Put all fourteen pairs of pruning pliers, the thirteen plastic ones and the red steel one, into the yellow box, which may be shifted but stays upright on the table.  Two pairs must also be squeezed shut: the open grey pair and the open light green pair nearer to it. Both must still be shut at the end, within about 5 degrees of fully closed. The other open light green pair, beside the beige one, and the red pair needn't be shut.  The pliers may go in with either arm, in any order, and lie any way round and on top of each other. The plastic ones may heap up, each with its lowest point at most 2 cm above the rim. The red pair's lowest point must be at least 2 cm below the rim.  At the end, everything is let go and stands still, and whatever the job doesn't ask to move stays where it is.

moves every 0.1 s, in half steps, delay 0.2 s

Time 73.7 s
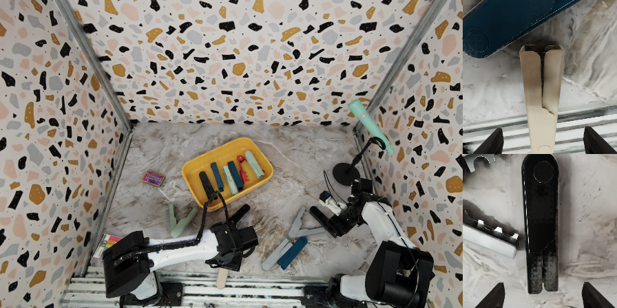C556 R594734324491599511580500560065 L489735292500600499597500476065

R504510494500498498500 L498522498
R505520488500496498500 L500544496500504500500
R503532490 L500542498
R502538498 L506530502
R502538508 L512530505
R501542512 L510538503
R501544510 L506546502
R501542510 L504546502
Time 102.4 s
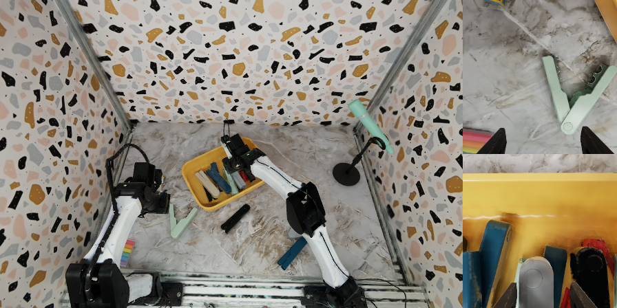C556 R499721387473583549588501547044 L430715337502597525600499495060

R592460343466556504505 L570500490500508500500
R589478341464568506506 L623500481504528494500
R591486333464574506500 L657500475507542490500
R597482330468580504506 L673500473513552487505
R601476334472584504500 L681498480521558485505
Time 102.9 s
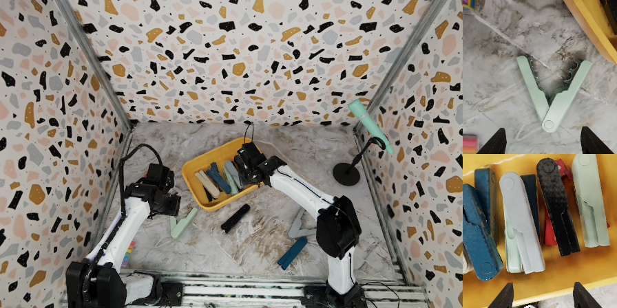C556 R515716361485591540598509517052 L446716333507597524598498480060

R603476334476586501505 L682510486527560482505
R607482332478588497500 L684524490529560480500
R609490330480588493505 L658548497527552482500
R613498330481590491500 L637564507527544484500
R613518336483584487505 L597564515523530487500
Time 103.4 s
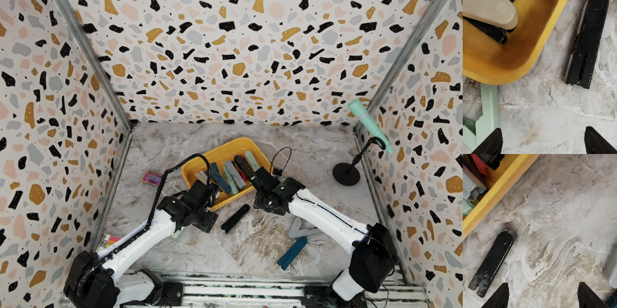C556 R533714328502596528592509461060 L481722325526593528578497438066

R612534344487580485500 L573554520521522487500
R591550377491560486500 L553536523519514487500
R573560410495544488500 L541526522517510487500
R547552447500528492500 L533518518514506491500
R527546473502518494500 L529516514510506493500
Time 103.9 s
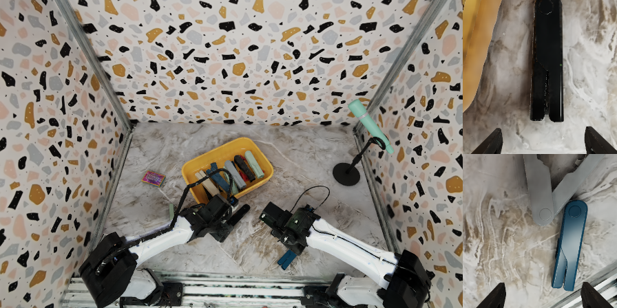C556 R549725303517597516570499429064 L489733326532590531571498430066

R511530489506508498500 L525514511508504494500
R508524496504504498500 L519514509506504496500
R510520495 L516510505506504498500
R512516493 L516506507506504498500
R514514491500498494500 L516504505504504498500
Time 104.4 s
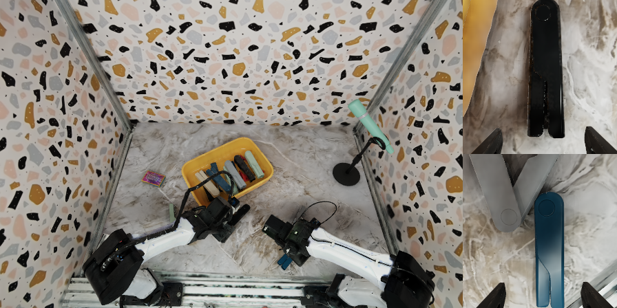C556 R550732302517597516566502425064 L491735327534588532571499429066

R516512491500498492500 L514506503
R516506491500498492500 L512506503
R515502489500498492500 L512504503
R517498489500496492500 L512504503
R517498489497496490500 L508500502
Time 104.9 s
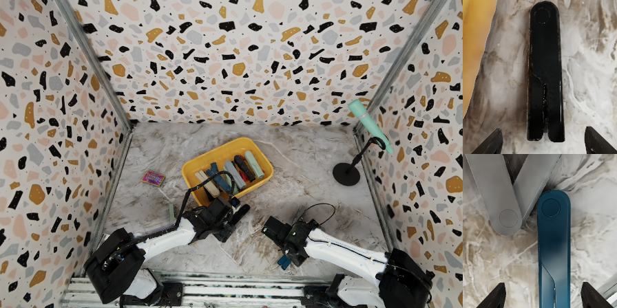C556 R549734303516597517565503424064 L491736327535588532570499428066

R519496487497496490500 L506500502
R519496487497496490500
R519496487498496492500
R517496489498498492500
R512496493
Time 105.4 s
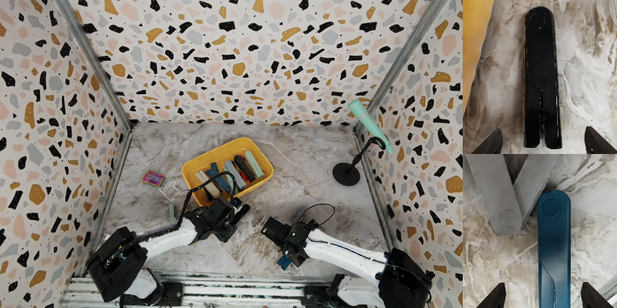C556 R550734302517597517566501425064 L493736327536587533569499428066

R506496498
hold
hold
R496498502
R496498502
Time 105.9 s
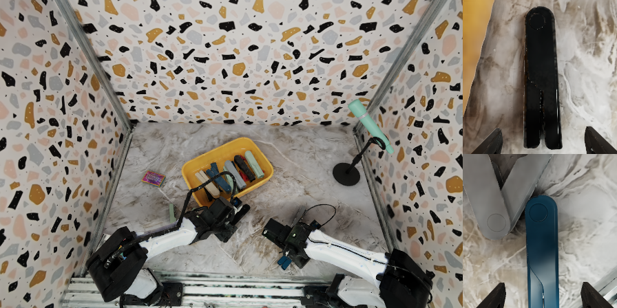C556 R552734301520597516566499425064 L493736327536587533569499428066

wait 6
R498498498510494491500 L500498502511498487500
R500498496519490481500 L500496502523498477500
R504514502519492483500 L509512512521498479500
R517530511513502487500 L530510530519498481500
R525546517508506494500 L549510547517498483500
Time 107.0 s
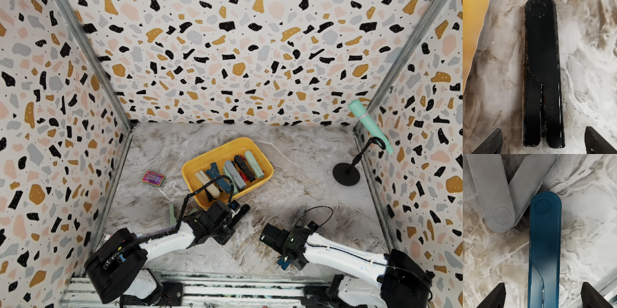C556 R550734300523594524572500430064 L490741325537586536569500428066

R525552517504508496500 L547520546511498487500
R519550517 L540512538509500487500
R511546517 L536498534509500487500
R509538514 L525492525507500490500
R507530512 L517490517506500494500
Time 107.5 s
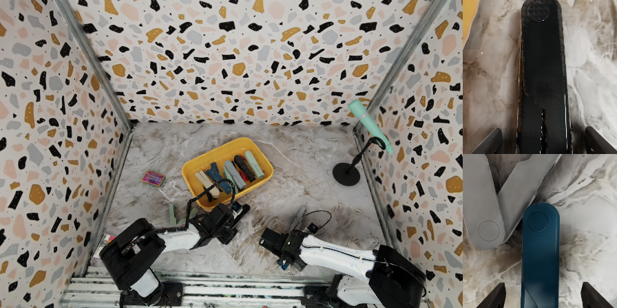C556 R554741302527593525569499428064 L495746330541582540570500428066

R506520508 L511490511504500494500
R506516506 L511490511
R510514501 L511490511
R512512501 L511490509
R512512499500500496460 L509490510502500496460
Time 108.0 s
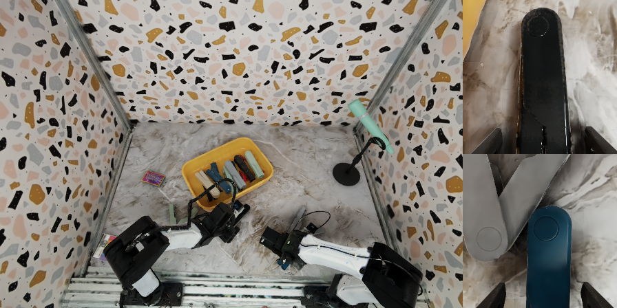C556 R553743303525593526570501428064 L496746331542581541570500428066

R512512499500500496460 L508492508502500496460
R510510499500500496460 L506492506502500498460
R508508498498502498470 L504496502502500498472
R508508498498502498471 L502496502502500498473
R506508498498502498471 L502496502502500498473
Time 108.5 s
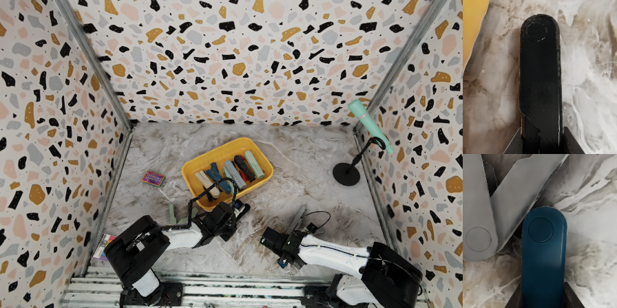C556 R554744304526593526570501428030 L497746332543580542570500428028

R506508498 L500498502500500500473
R506470496 L500462500
R506434496 L500424500
R506396496 L500390498
R498368500 L496374496
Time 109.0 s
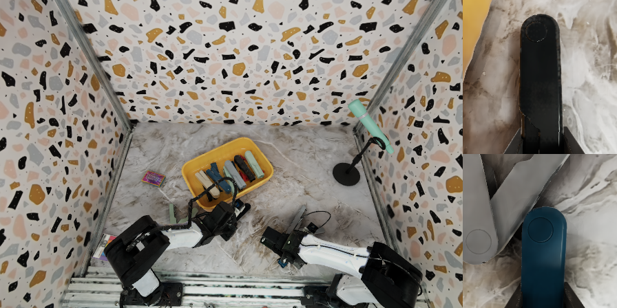C556 R555740303527593525569499428030 L499740333544579542570500428028

R502400496 L487422489
R511442487496498496490 L477478479491500511490
R517476483494498492490 L473518475489500513490
R511482489 L475524477489500513490
R504484494 L483516485492500508490
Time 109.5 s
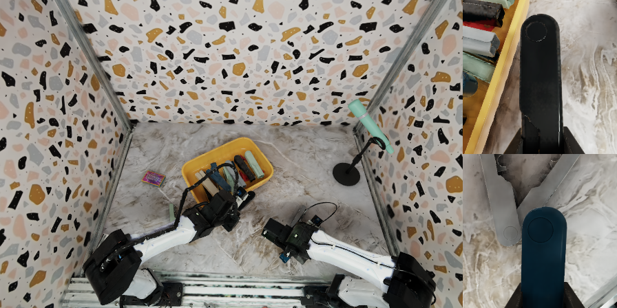C556 R554728304527593526569500428030 L500725334546577544569500428028

R500484496 L485512487494500506490
R498484498 L489508491
R494486502 L494504492
R494490502 L496502496
R496496500 L496500496
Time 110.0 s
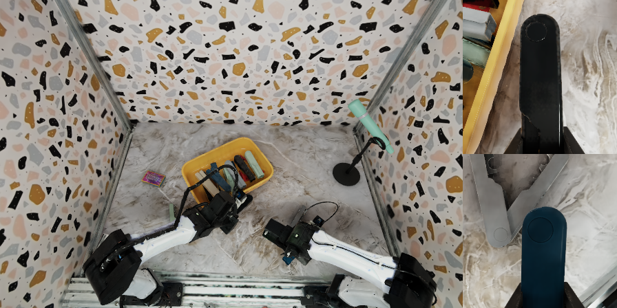C556 R555726303528593525569499428030 L498727333543580542569500428028

hold
hold
hold
hold
hold
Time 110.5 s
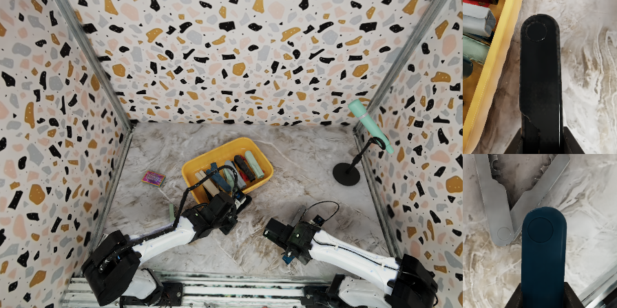C556 R555726303527593525569499428030 L498727332543580542569500428028

L502470502
L502440502
L490430541500506500490
L483426585502514498490
L465456624502528498490
L455492637498544504490
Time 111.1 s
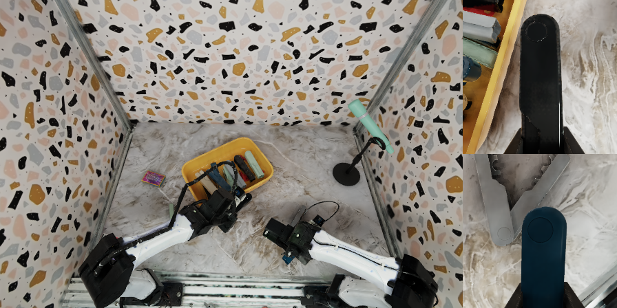C556 R555726303527593525569499428030 L496717337545579542569499428028

L463518622494552504490
L476518607496554502490
L497536558498544498490
L511556519500532496490
R498466500 L516566491498522496490
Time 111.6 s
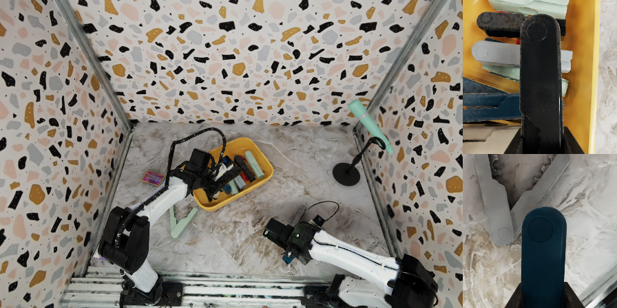C556 R555726303527593525569499428030 L485719366549580533556501417028

R498430500 L518562493498514494490
R491390519498496500490 L516540501500510494490
R490372533494490496490 L516520507502508494490
R480408567484456493490 L514510507504506494490
R469454594473424487490 L512510505502506494490
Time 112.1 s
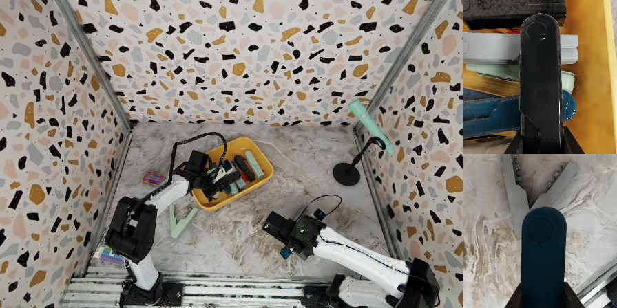C556 R550710308520593530570507429030 L486727364551581530551500414028

R460498602471392486490 L512512503500504496514
R446510605473372491490 L512510501498504496514
R432510608482362499490 L510510501498504496513
R424504614490358505490 L506506500
R420506617498356508490 L504470500
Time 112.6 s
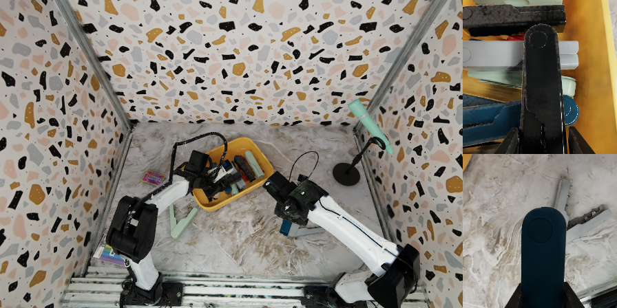C556 R543703330508597524598497481030 L487727365553579529549499413040

R420508617505354510490 L502434500
R420508619511354509490 L489390491
R416504621519356511490 L475354479498498502500
R416506621527358513490 L430376436484482509511
R418506617531358514490 L390412400471466516511
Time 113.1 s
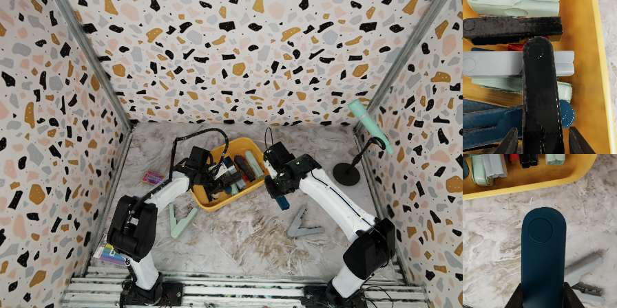C556 R532704353485596522581499558030 L487715365554579529548499413043

R417510625539362514490 L353466372453444525519
R411514631543366516490 L338504359442430531514
R418548617537394514490 L336536357438420537521
R427580600527422513490 L338550357440414539514
R451606555513452509490 L351578370448412541519
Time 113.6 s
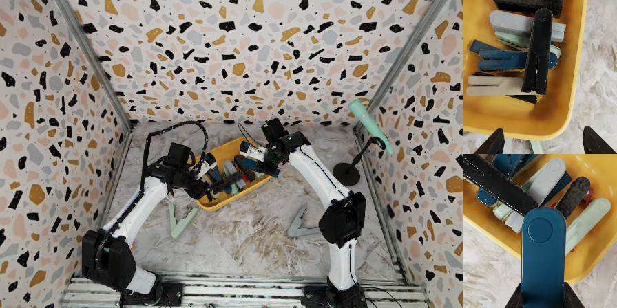C556 R520705376464590523527486595030 L467705348539588527570490430070

R466612532508470508490 L366600385456412542513
R479594515507484510490 L399608417468428538511
R483578513507490510490 L427602448480442531505
R481544517507494512490 L453574481493460522500
R481518517507494512490 L468556500503472516500
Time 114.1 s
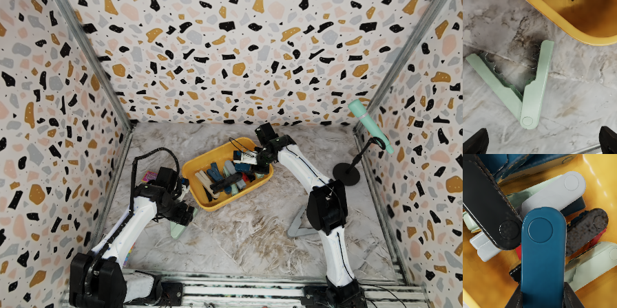C556 R516726381461590518508484598030 L446726327510599510596493471093

R483508515505496512490 L476540507505482512500
R486512509503496510490 L480534505505488510500
R488512505500496508514 L482524503503490510500
R488514503498496508514 L482520501501492510500
R492514500498496506513 L482516499501494510500
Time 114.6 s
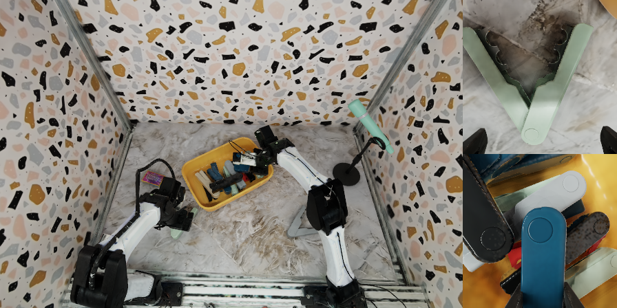C556 R515725383458588521507480598036 L445734328508599513597495478093

R496516498 L482516495499494510500
R500484498498500502500 L481512491499494510500
R502448498500502502500 L481506491496494508500
R502388498506502504500 L481504491496494508500
R502338500510502507500 L483502489496494508500
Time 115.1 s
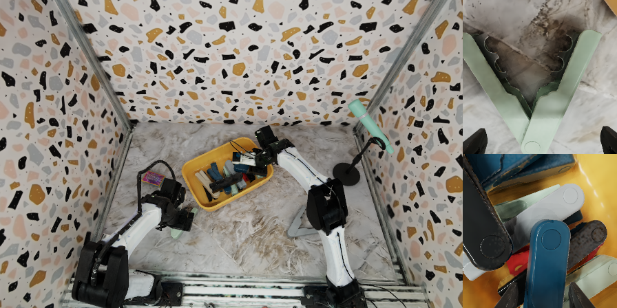C556 R514723383455587521507480598042 L445736328507599514598496479093

R533352452496522502500 L483502489496494508500
R569388398478540495505 L481502489496494508500
R591442363455572488511 L483502489496496508500
R593460369449596485509 L485502489496496506500
R586472389455616484510 L489502491496498504500
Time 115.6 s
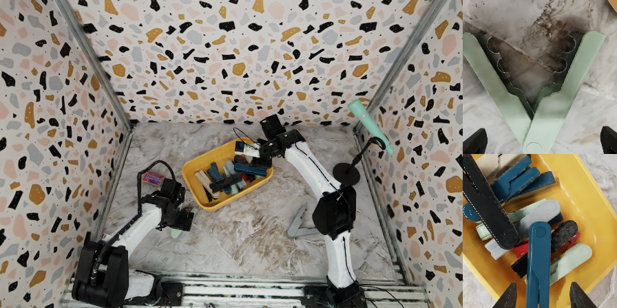C556 R519705374457588521519486597049 L444736329506599514598497480093

R584486393457626482507 L494500492
R584488391465630484510 L498498496
R582482393473634483507
R584480395483638483511
R585480399491640482507
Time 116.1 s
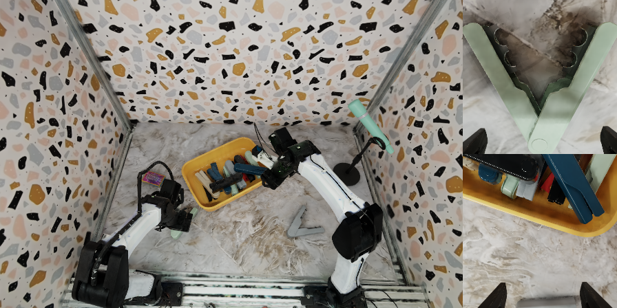C556 R535703351481597517582506557067 L443736327503599512598499481093

R585494401499640482510
R587504401503642482507
R585520409511642481511
R584530417519642481507
R576554430527640481510
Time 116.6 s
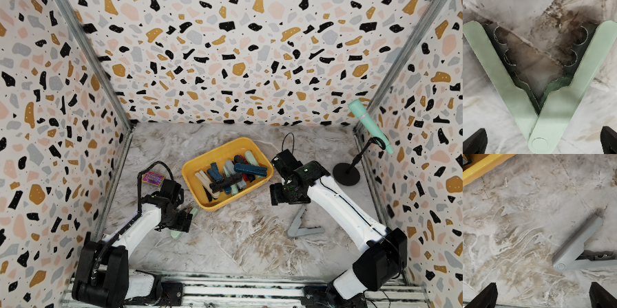C556 R546706333502599516599500489081 L443736327503599512598499481093

R569570442535638480507
R552580469537612482506
R538580492539588486500
R523562511536556490500
R513550519530534492500
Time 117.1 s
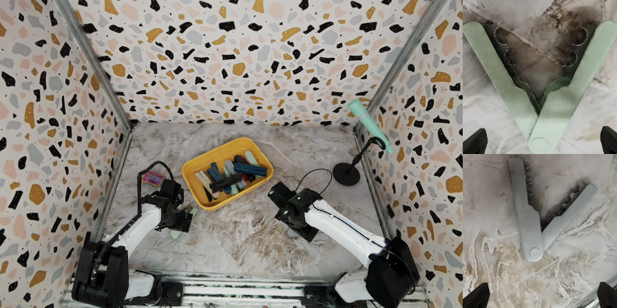C556 R556724318525596512567492426093 L443736327503599512598499481093

R509532524524518493500
R509522522520510493500
R509512518516506491500
R513510513511504489500
R515506509509502487500
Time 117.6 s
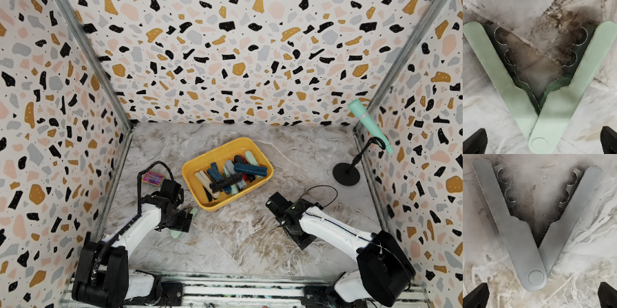C556 R556735319526595516556499417093 L443736327503599512598499481093

R516506507509502487500
R518500505509502487500
R518494505509502487500
R518490505507502486500
R518488505507500486500
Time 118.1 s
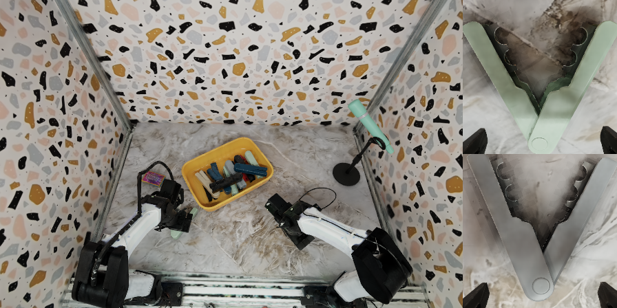C556 R555737320525595517555500417093 L443736327503599512598499481093

R518488503507500486500
R518488503507500486500
R516488503507500488500
R516490501503502490500
R512492499502502494500
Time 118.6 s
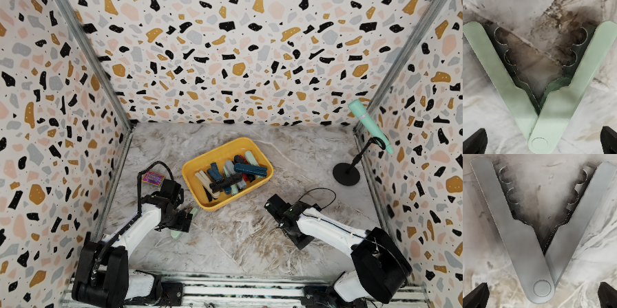C556 R556737320529594520555500417093 L443736327503599512598499481093

R506494500
R502496500
R498496502
R496496502
R496496502
